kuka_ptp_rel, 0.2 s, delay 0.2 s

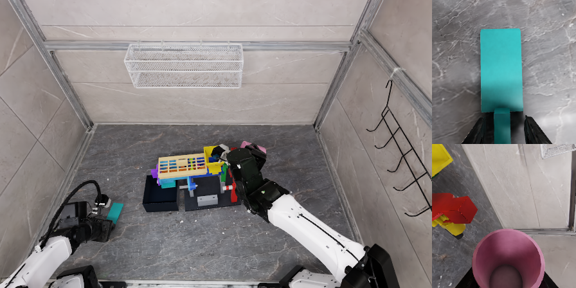R joints 37 72 54 -10 43 -53, 358 -183 269, 92 -17 -35, 27 -34 90, 51. L joints 13 55 15 -23 10 19, 211 322 20, 48 -7 -87, -14 -99 1, 40. Camera -115 -77 873, 65 1 -76, 1 -100 0

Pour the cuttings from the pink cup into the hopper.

R: PTP_REL {A1 -4.07, A2 0.44, A3 -4.31, A4 6.31, A5 -2.68, A6 3.32}
R: GRIP(45.6)
L: PTP_REL {A1 0.00, A2 0.10, A3 0.01, A4 0.09, A5 0.00, A6 0.00}
L: GRIP(39.9)
